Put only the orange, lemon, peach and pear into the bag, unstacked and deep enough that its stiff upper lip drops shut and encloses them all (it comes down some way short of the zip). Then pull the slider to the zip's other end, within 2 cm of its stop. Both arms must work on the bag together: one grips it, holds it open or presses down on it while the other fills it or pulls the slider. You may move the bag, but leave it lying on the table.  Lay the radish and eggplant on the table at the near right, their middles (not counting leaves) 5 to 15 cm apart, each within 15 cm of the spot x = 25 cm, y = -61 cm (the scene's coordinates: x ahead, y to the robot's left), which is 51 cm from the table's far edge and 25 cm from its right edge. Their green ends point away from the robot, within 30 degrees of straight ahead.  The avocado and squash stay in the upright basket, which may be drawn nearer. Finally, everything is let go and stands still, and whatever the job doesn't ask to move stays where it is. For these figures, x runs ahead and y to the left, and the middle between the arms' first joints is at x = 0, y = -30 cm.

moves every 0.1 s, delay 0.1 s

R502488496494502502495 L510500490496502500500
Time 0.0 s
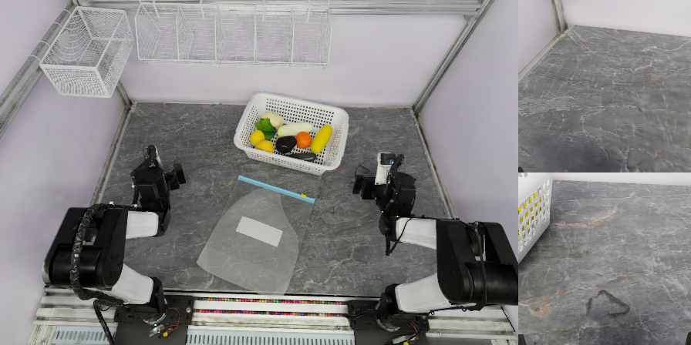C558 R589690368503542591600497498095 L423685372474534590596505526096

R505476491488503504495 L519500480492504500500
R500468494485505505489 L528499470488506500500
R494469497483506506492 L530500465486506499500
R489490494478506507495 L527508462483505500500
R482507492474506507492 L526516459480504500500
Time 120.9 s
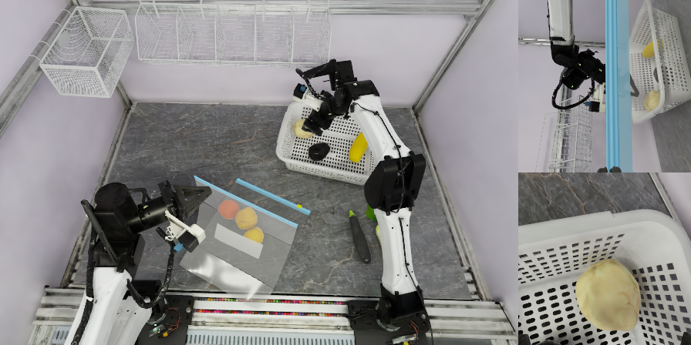C558 R543676411463583542549478585090 L473643327588508547496599491003

R505524505497500499500
R505525504497500499500
R504522503497500499500
R503515502
R500504501
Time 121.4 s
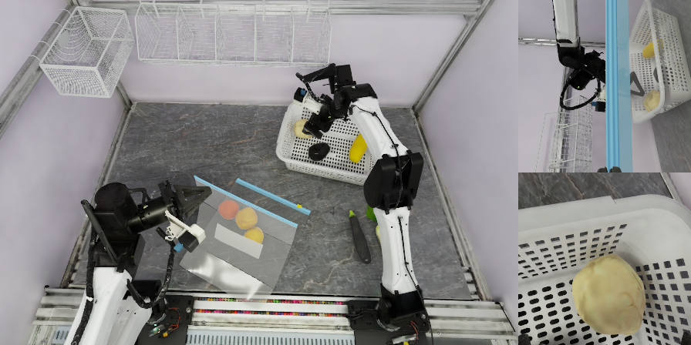C558 R544682412464584540549480585090 L473643327588508547496599491003

R499498501
R499496500
R499497499
R499497499
R500497499
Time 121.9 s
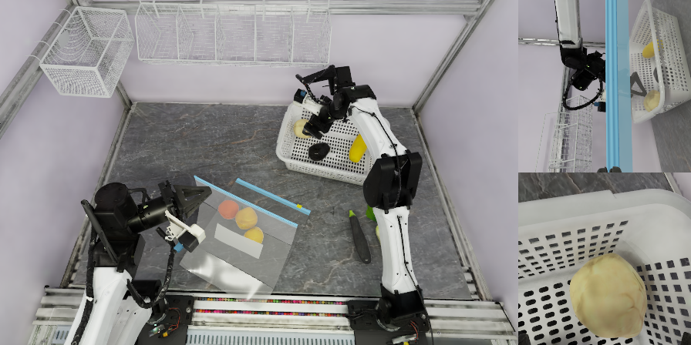C558 R544683412464584540548480585090 L473643327588508547496599491003

R500496499
R500497499
R500497499
R500497499
R500497499
R498510505499500503500
R496524511497499506500
R496525512498499506500
R496535515497499507500
R497537513496500507500
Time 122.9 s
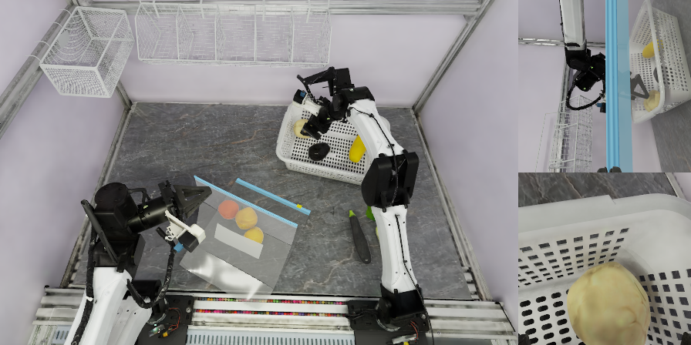C558 R543687414460583539548483586090 L473643327588508547496599491003

R496528513498500506500
R495524512499500504500
R495519510500501503500
R494516510
R495514508
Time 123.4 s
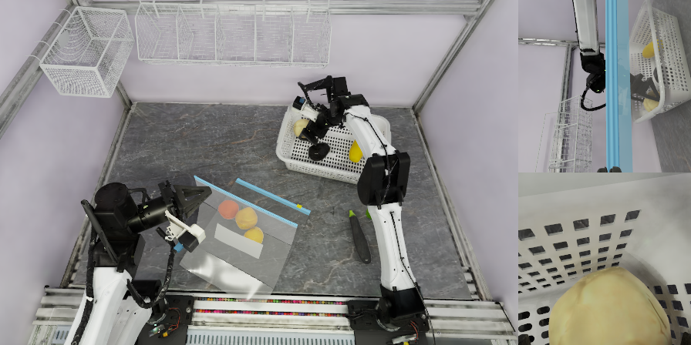C558 R542696417456582536548487587090 L473643327588508547496599491003

R496517506
R497519506
R497519507
R497519507
R498519508
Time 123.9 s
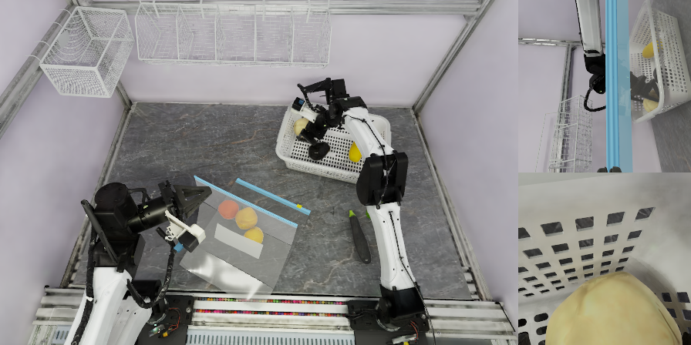C558 R542699418455582536548488587090 L473643327588508547496599491003

R497517508
R498514507
R498513505
R499512504
R499512504
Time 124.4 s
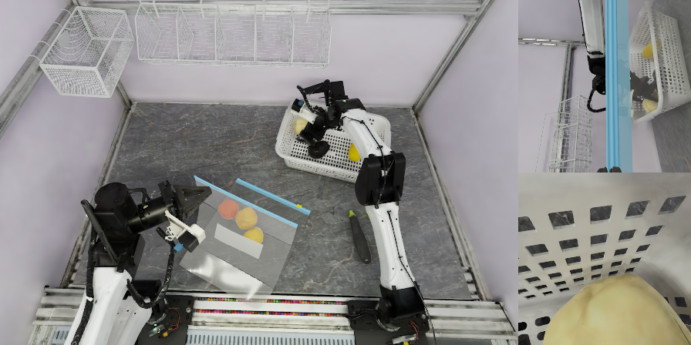C558 R541701419455581537548488587090 L473643327588508547496599491003

R499512504
R499512504
R499511503
R500511502
R500510500
R501510500
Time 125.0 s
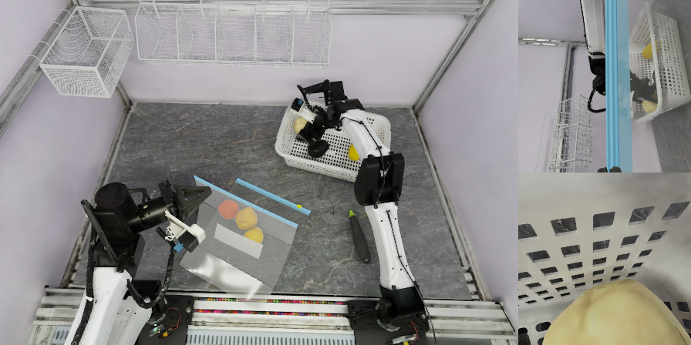C558 R541701420454580538549488586090 L473643327588508547496599491003

R502510499
R502509498
R502509498
R503509498
R503509498
R503508498
R503508498
R503508498
R503508497
R503508498
R503508497
R502508497
R502508497
R502508497
R502508497498499499495
R502508497498499499495
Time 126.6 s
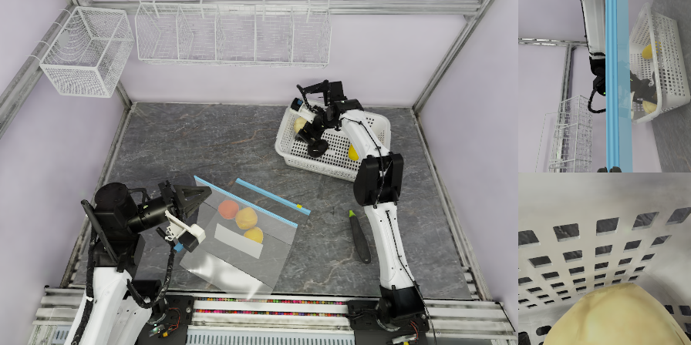C558 R540702421454580538550488586089 L473643327588508547496599491003

R502508497498499499490
R503507496498500498490
R504507495498500498490
R504506495498500498490
R505505494497500498490
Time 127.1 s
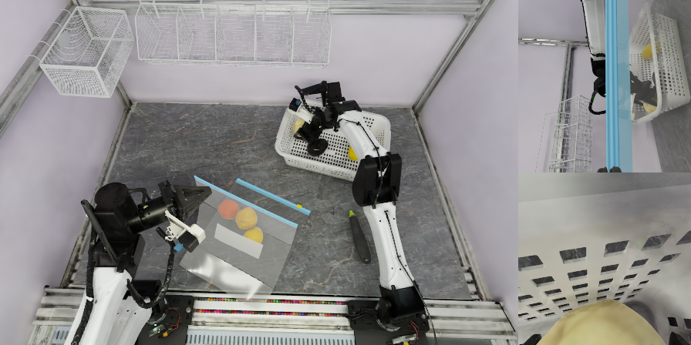C558 R538702422453579539549486586074 L473643327588508547496599491003

R507505493496500498490
R507505493496500498490
R507505493496500497490
R507505493496500498495
R507505494496500498495
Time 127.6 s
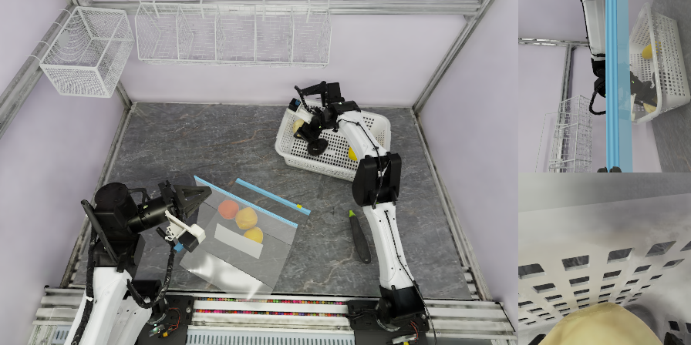C558 R538702422453579539549486586070 L473643327588508547496599491003

R507504494496500498495
R507504494496500498505
R506504494497500498500
R506504495497500498500
R505503496
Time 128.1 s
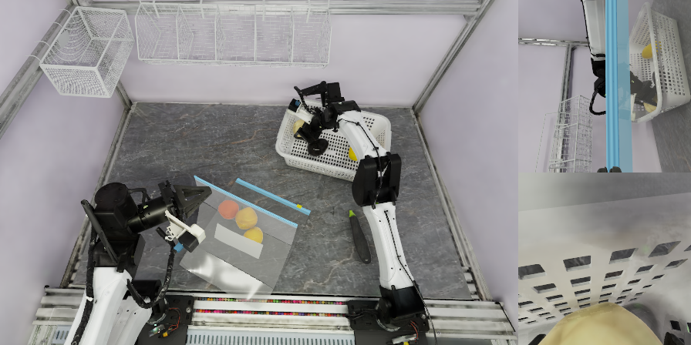C558 R538703421453579539548486586070 L473643327588508547496599491003

R505503496
R505503496
R505503497
R505503496
R505503496
R505503497
R505503497
R505503497
R505503497
R504503497
R506490495499501500500
R506477493
R507456492503500501500
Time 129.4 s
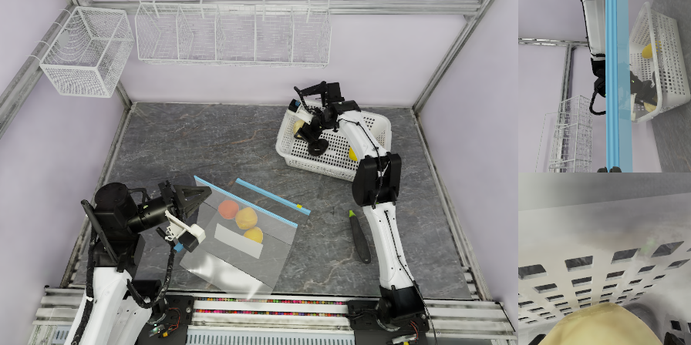C558 R539703421453580538548486587070 L473643327588508547496599491003

R506435493506500503500
R503412496512499505500
R499415502514499506500
R492418508516498508500
R486426510516498508500
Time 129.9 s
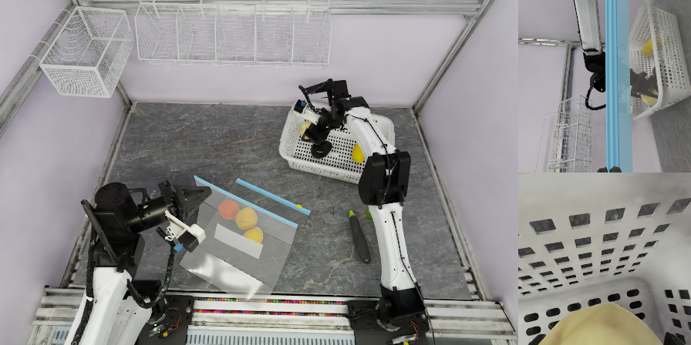C558 R544698416457584534548488587070 L473643327588508547496599491003

R485411510520497510500
R484412511520497510500
R484413512520497510500
R484419512519498511500
R484426512518498510500
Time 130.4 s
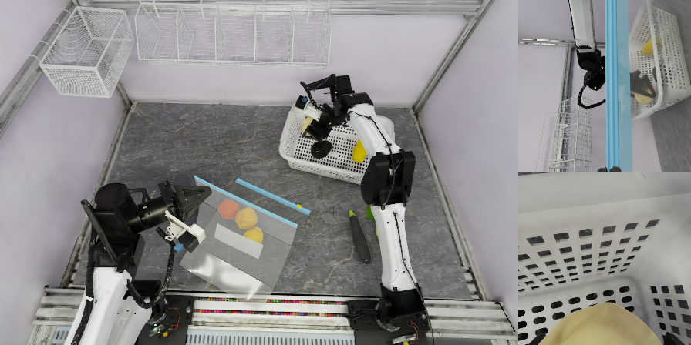C558 R545694416457583536546486587070 L473643327588508547496599491003

R484428512517498510500
R484427513518498510500
R485429512517498510500
R486415506519497510500
R489410499518497509500
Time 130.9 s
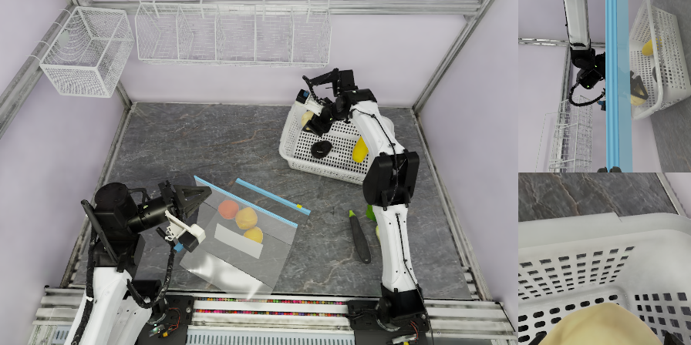C558 R543684417453578542546481587070 L473643327588508547496599491003

R488428483510496505500
R487454470501496502500
R484480461493496498500
R483501453486496496500
R485512449483497495500
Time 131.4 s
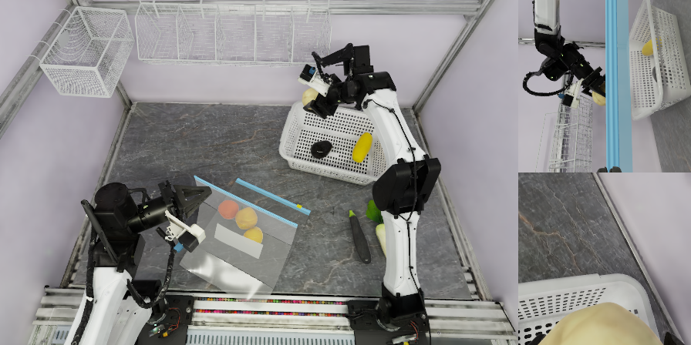C558 R540657413447568551544470585070 L473643327588508547496599491003

R488515447482498494500
R494512461486500494500
R494508462490500495500
R494509460491501494500
R493511453491500494500
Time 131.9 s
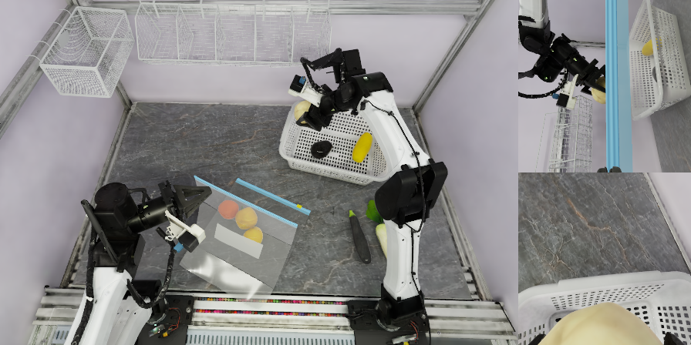C558 R533657395447576537538483591070 L473643327588508547496599491003

R493505468495501495500
R493505469497501496500
R494508469498501497500
R493512461498501496500
R493507472
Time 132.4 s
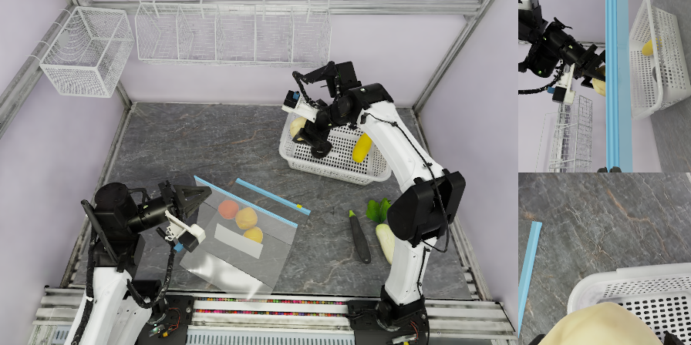C558 R528657379448580530536488593070 L473643327588508547496599491003

R492507474502500498500
R493512474
R492520465500501497500
R492515476
R492516478501501498500
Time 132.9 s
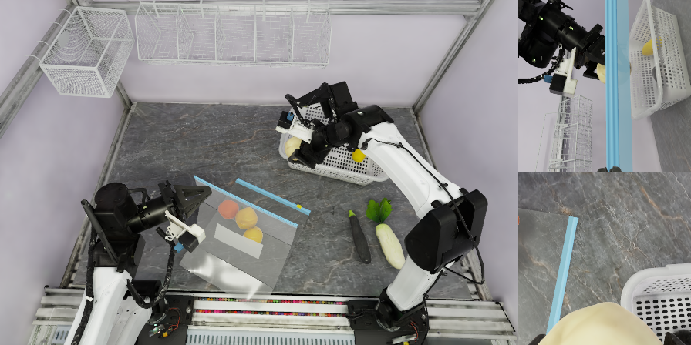C558 R525658366447580529533488594070 L473643327588508547496599491003

R494521478501501498500
R495531470
R494524478
R494523481502501498500
R495526482502501499500
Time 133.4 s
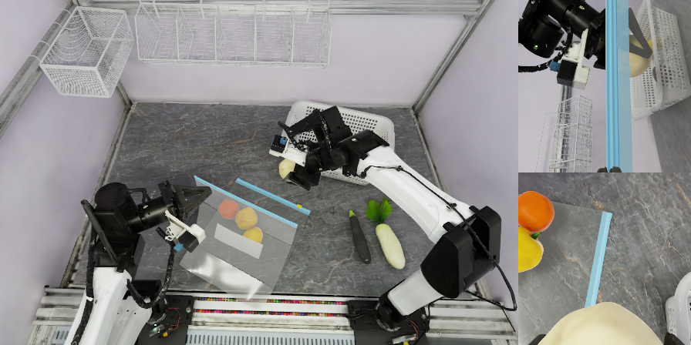C558 R521663352447580526530489595070 L473643327588508547496599491003

R495535473
R495527481
R494526483502501498500
R494526483503502499500
R495533476502501498500
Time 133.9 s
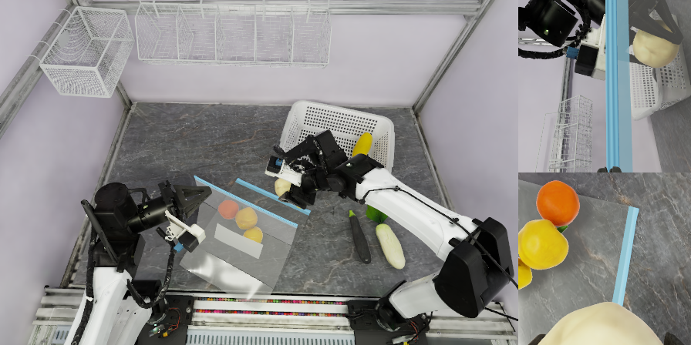C558 R518672342446580526528488595070 L473643327588508547496599491003

R494535472
R493533475502502498500
R495527482502503499500
R495528483503503499500
R495529483503504499500
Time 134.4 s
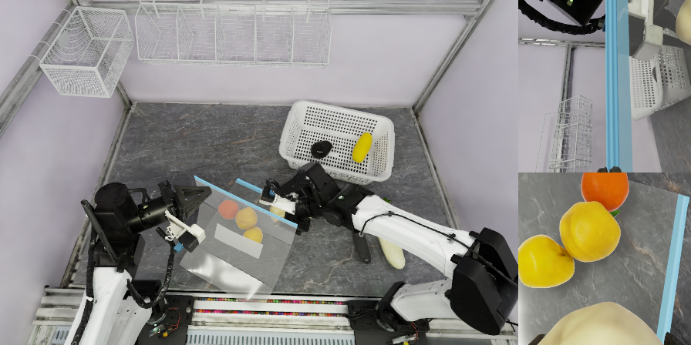C558 R515682329445580523524488596070 L473643327588508547496599491003

R496527485503503499500
R496528489502504498500
R496527496503505499500
R497527497502504499500
R499528499502504498500
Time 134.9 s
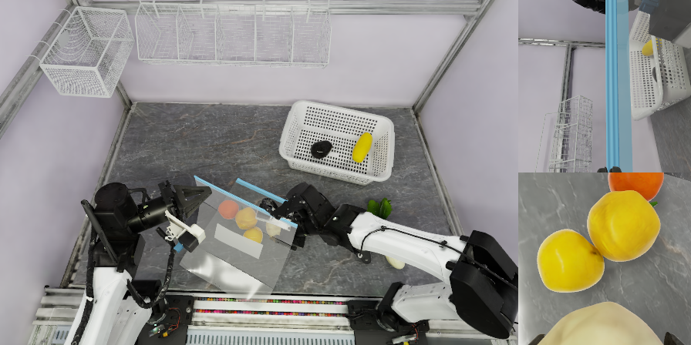C558 R512689322445580525524487596070 L473643327588508547496599491003

R500528501501503497500
R501527501501503497500
R502524501501503497500
R503523501501503497500
R503523502500502496500
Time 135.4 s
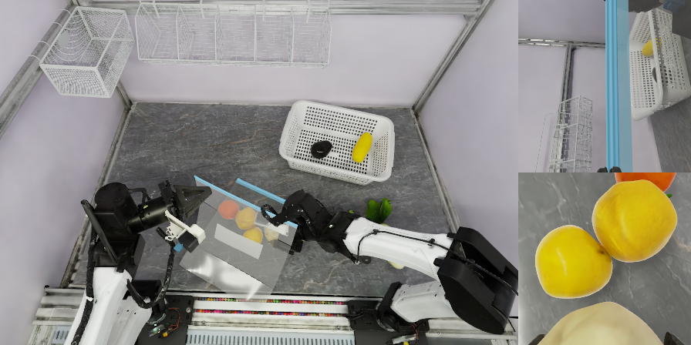C558 R511695321444579526526486596070 L473643327588508547496599491003

R504524502500502496500
R504525501500502496500
R505524500500502496500
R505521500500502496500
R505518501500502496500
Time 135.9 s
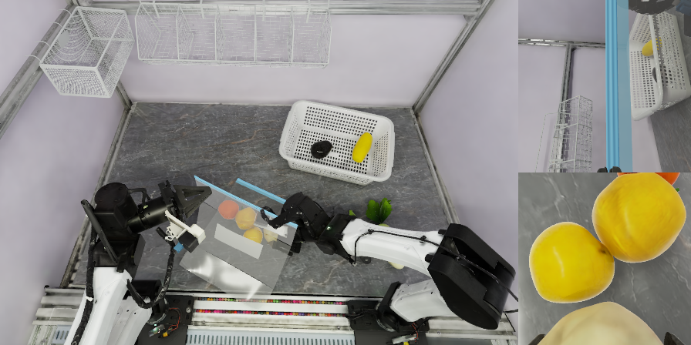C558 R510698321444578527526486596070 L473643327588508547496599491003

R505517501500502496500
R506517500500502496500
R506517500499502495500
R507518499499502495500
R506515499499502495500
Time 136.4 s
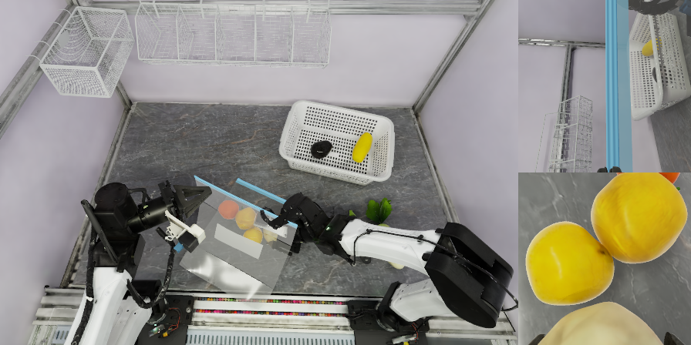C558 R510699322444578527526486596070 L473643327588508547496599491003

R504509500500502497500
R501503501
hold
hold
hold
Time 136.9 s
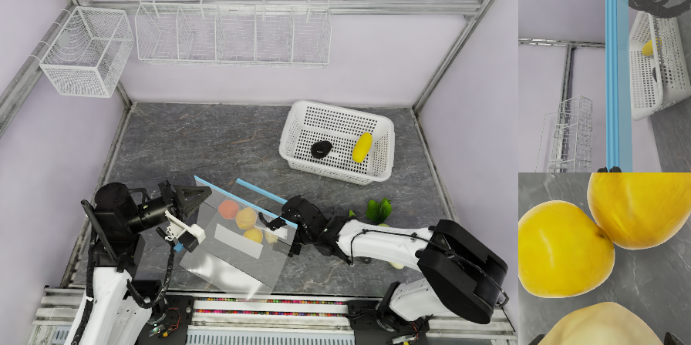C558 R512702322447580528527485595070 L473643327588508547496599491003

hold
R500500499500499500516
R500500499500499500516
R500500499500500500511
hold
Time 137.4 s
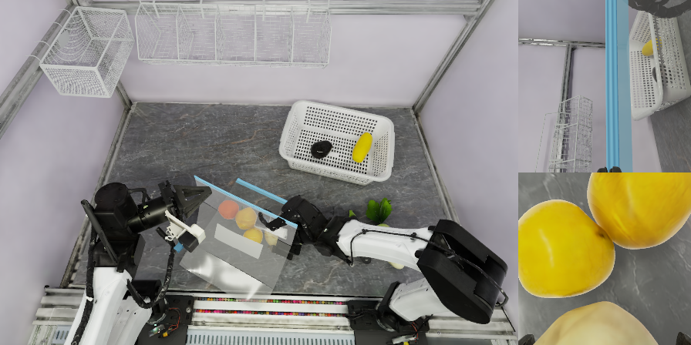C558 R512702322447580528527485595084 L473643327588508547496599491003

hold
hold
R505488498
R509476495
R526464492499500498495
R540458491497499496495
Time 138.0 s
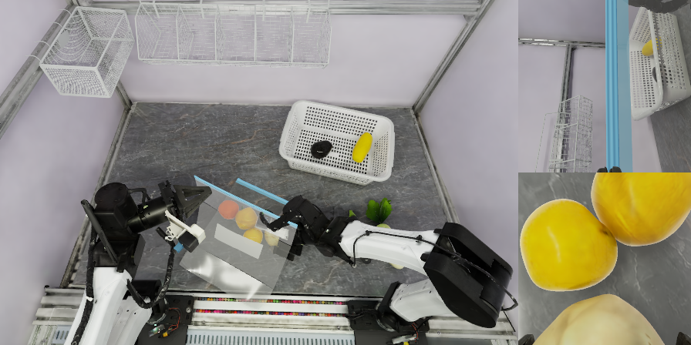C558 R512701321447580528527485595084 L473643327588508547496599491003

R547465491496499493490
R549474490494498491490
R547482486493496490490
R547484485492496490490
R543482485493495491490
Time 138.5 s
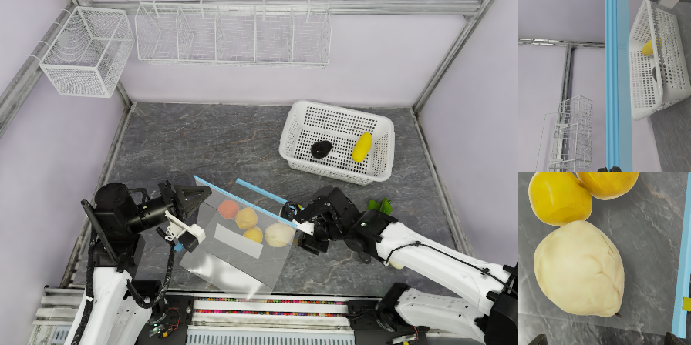C558 R529687319452583528529485594068 L473643327588508547496599491003

R537482485494495493491
R531484485494495494495
R526487485494495495491
R521488487495495496493
R517489488496495497500
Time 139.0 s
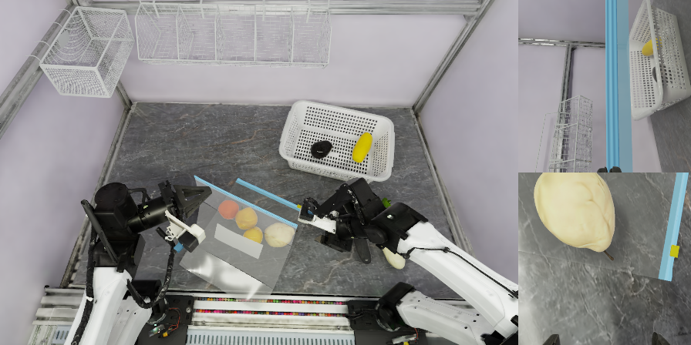C558 R542682316459588523528488595053 L473643327588508547496599491003

R514489490496496498500
R511489491497496499500
R510489492497497500500
R509489492497497500500
R509488492498497500500
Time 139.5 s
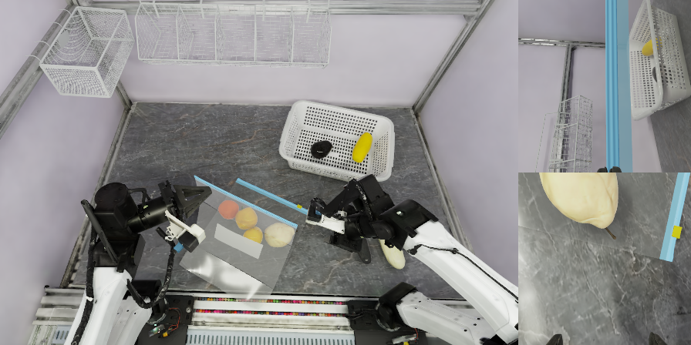C558 R547680315461590520526489596052 L473643327588508547496599491003

R506489493498497500500
R504490493498497501500
R502492493498498501500
R501492494498498501500
R501492494
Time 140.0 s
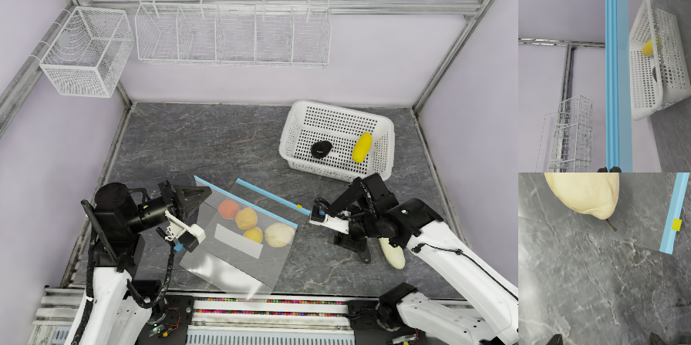C558 R549679314462590520525490596051 L473643327588508547496599491003

R501492495
R500494496
R500496497
R500499497
hold
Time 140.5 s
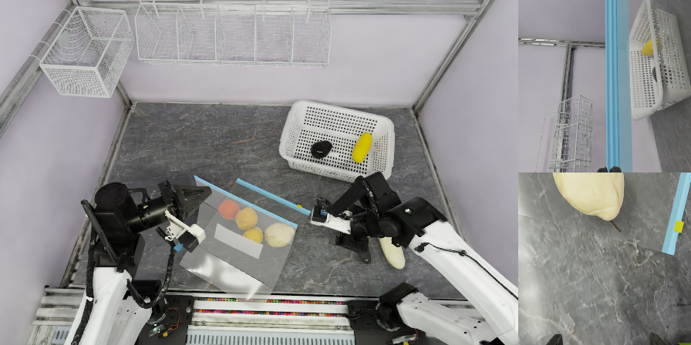C558 R549678313461590518524491597051 L473643327588508547496599491003

hold
hold
hold
L502502504494501503498
L504504509488501505498
L506506513482501508498
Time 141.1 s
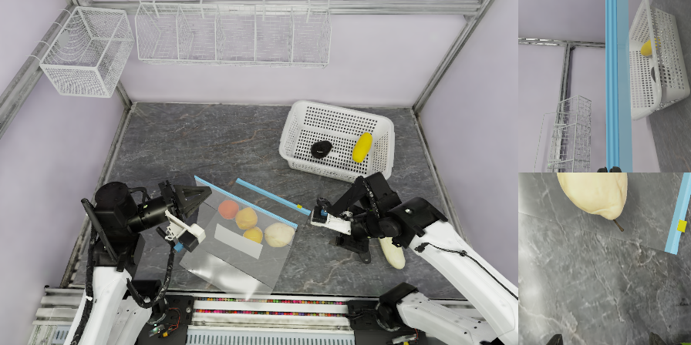C558 R549678313461590517523492597051 L473643327588510547495599489003

L508511514480501509498
L508516512478501509498
L508519512478501509498
L509521514477501510498
L511521516477502510498
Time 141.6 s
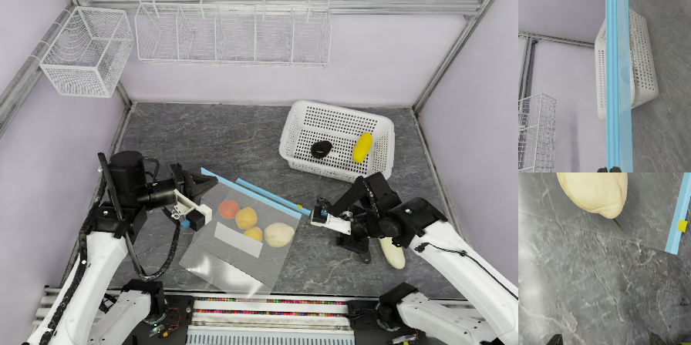C558 R549678313461590517523492597051 L476644334586528542485594469003

L511522517477502510498
L511523517478501509498
L511523515479501509498
L511522515479501509498
L511524515478501509498
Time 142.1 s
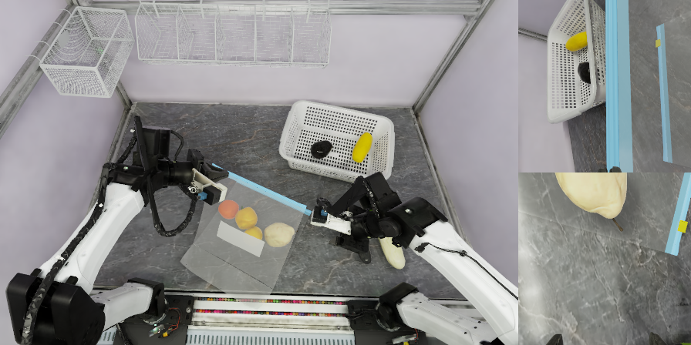C558 R549677313461590517523492597051 L481653345581551529472577443003

L510524514478501509498
R489502494500500499495 L509526512478501509498
R479504487499500497495 L508526510478501509498
R469506480498500496490 L507525507478501508498
R467508480497503494490 L507524504479501508498
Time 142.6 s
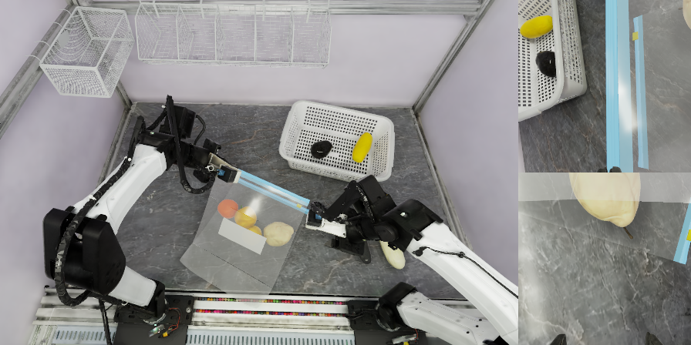C558 R544678310461591516519492598046 L486662354573566514462558428003

R472508486498506494490 L506520500482500506498
R471507488499508495490 L505519498482500506498
R469507489500508495490 L505519498481500506498
R470506489500507495490 L505518499482501506498
R468508490500507495490 L505521498481501506498
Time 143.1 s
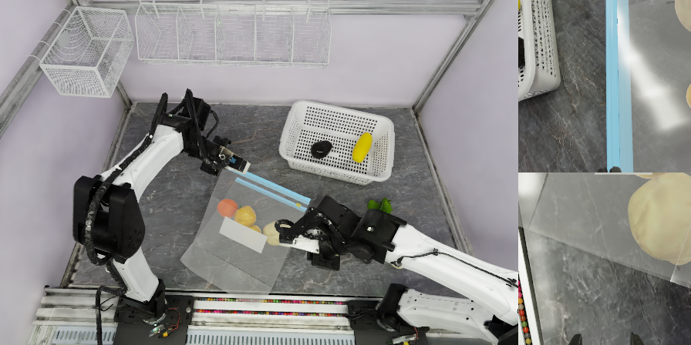C558 R530681301467594510516495599027 L488670359566575502458540419003

R467509490500507495490 L505522496480501506498
R468509490500506496490 L504520495481501506498
R467512490500506496491 L504521495481500506498
R466513490500505496493 L504521493480500506498
R467513491500505496495 L504519493481500506498
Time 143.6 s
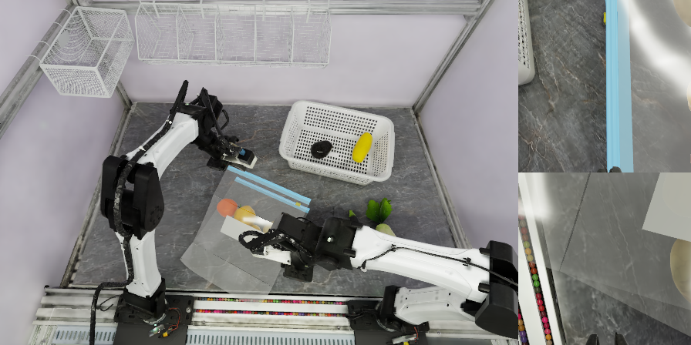C558 R517684295473596508518497598010 L490677363560579490455523413003

R465515492500504495495 L503520492481501506498
R465517493499504495500 L502521490481501506498
R467516494500503495500 L501520490483501505498
R468519493500503495500 L500516489486501504498
R468520492500502495500 L499511488490501503498
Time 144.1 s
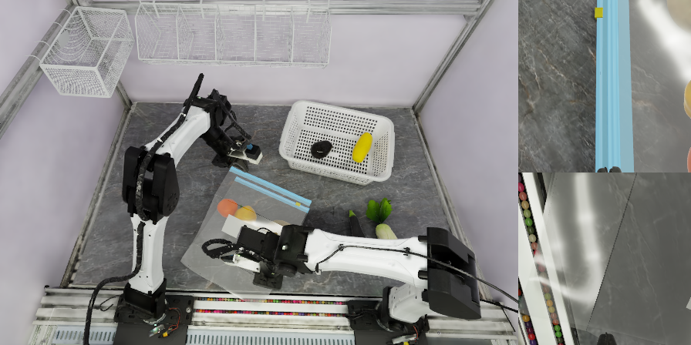C558 R502690292478597505519499598000 L491682365555581478455507411003

R471519493500502495500 L499509488492501502498
R476523494500502495500 L499509489493501502526
R481525495500502494500 L500509489493501501526
R487528496500501495500 L511507484494501501520
R491531497500501496500 L522504480496501501500
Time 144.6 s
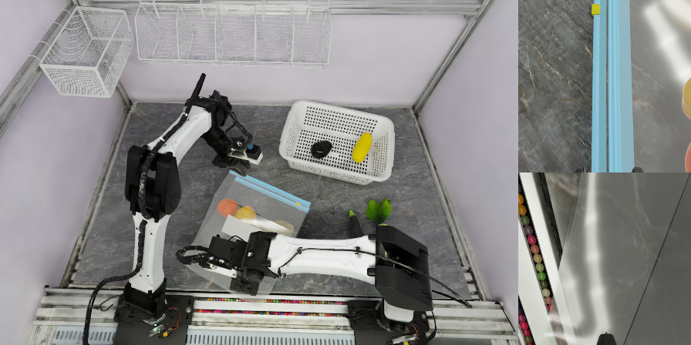C558 R490698289482598503520501598000 L491684364554581476455504411027

R498530497 L534503478
R500529498 L541499482502500501500
R504528498 L536493489504499500500
R507524498501500497500 L536493493506498499505
R507518498501500497500 L537493495507497498505
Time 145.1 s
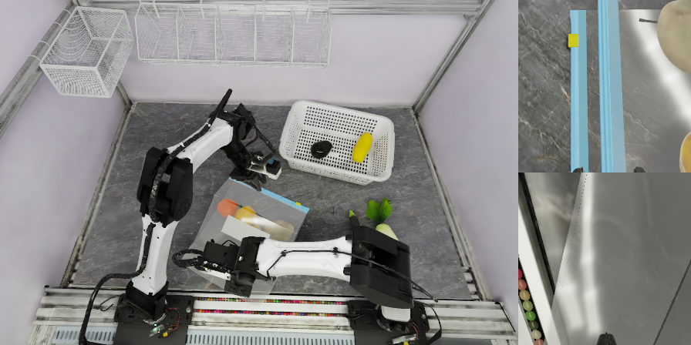C558 R486705290482598503520501598000 L504690355549582470452497413029

R507513498501500497500 L537495495507497498500
R508512498501500496500 L539496494507497498500
R510512497501500495500 L537494497507497498500
R510512497501500495500 L532495499506497498500
R509511497501500495500 L527494501506497498500
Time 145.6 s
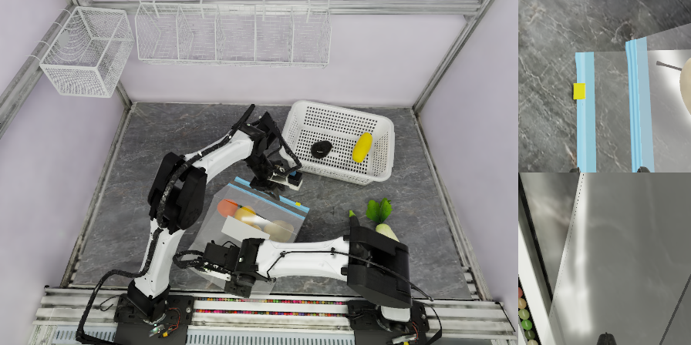C558 R486707290481598503520501598000 L518694350548584473452499412032

R509510498500501496500 L522496502505498498500
R508509498500501496500 L519497503504498498500
R508509498500500496500 L516498503503498498500
R508509498499500496500 L514498503503499498500
R508509498499500496500 L514499503503499498500
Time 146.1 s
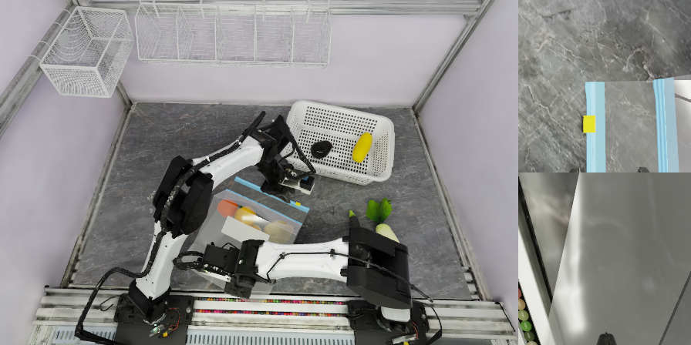C558 R486707290482598504521499598000 L525694348548584477453502412032

R508509498499500496500 L513500503503499498500
R508509498499500496500 L514500503503500498500
R508509498499500496500 L513499503503500498500
R508509498499500496500 L510499504
R508509498499500496500 L508497505
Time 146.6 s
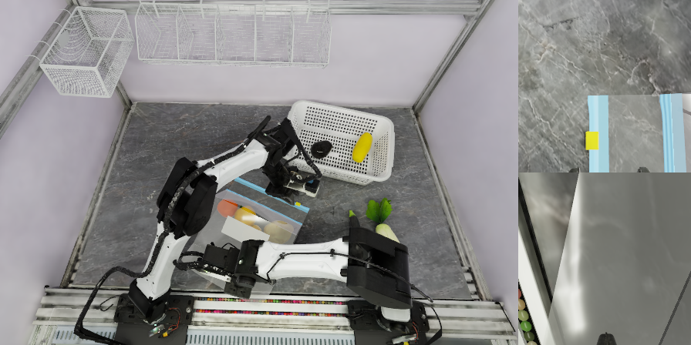C558 R486707290482598505521499598000 L528696347548585478454503411032

R508509498499500496500 L506496506502500498500
R508509498499500496500 L506495506502500498500
R508509498499500496500 L505496505502500498500
R508509498499499496500 L504496503
R508509498499499496500 L503497502
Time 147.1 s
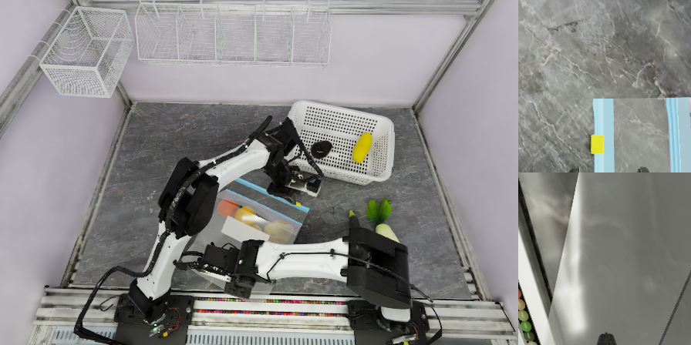C558 R486707290482598505521499598000 L529695348548585478454504411032

R508509498499499496500 L503497502
R508509498499500496500 L503497502
R508509498499499496500 L502497501
R508509498499499496500 L501498501
R508509498499499496500 L500499500
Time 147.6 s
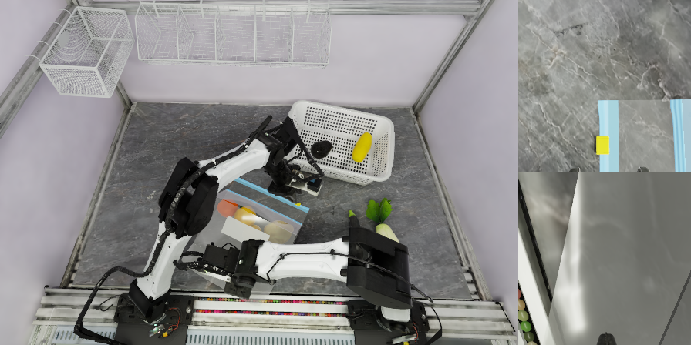C558 R486707290482598505521499598000 L530695348549585479454505411032

R508509498499500496500
R508509498500500496500 L501510501500499499500
R508509499500500496500 L502519502500497499500
R508509498499500496500 L502520501
R508509498499499496500 L501523500498497500500
R508509498499499496500 L502522501
